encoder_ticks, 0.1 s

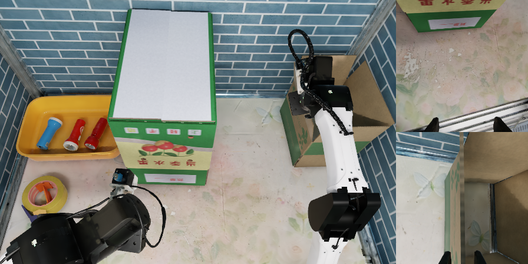R joints -1 123 132 -63 14 -14, 533 -357 258, 56 -25 -79, 3 -95 32, 21. L joints -59 72 93 -83 -15 -48, 167 108 317, 45 -26 -86, -18 -96 20, 49. Camera -5 5 963, 52 -5 -85, -2 -100 4
2032,3448,3555,1330,2209,1892,21,1374,2863,3105,1103,1880,1500,49

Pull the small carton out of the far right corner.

2031,3460,3571,1326,2207,1891,5,1374,2863,3105,1104,1880,1500,50
